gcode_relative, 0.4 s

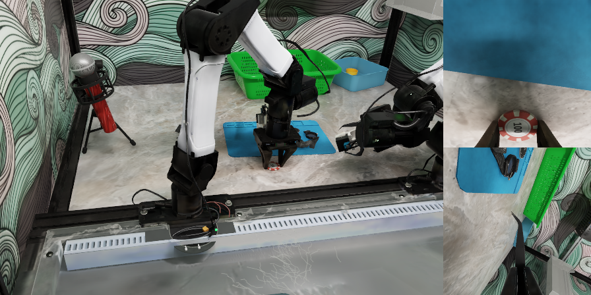R 163 -170 95, 94 -1 -35, 34 30 89, 8. L 145 70 13, 5 1 -100, 7 -100 0, 38. Camera -662 364 557, 84 -17 -51, -18 -98 2

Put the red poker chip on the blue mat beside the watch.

T1 G91 G1 X0.0 Y0.0 Z0.0 A0.0 B0.0 C0.0 S0.0
T2 G91 G1 X12.6 Y-12.6 Z32.8 A0.2 B0.4 C-0.9 S33.7
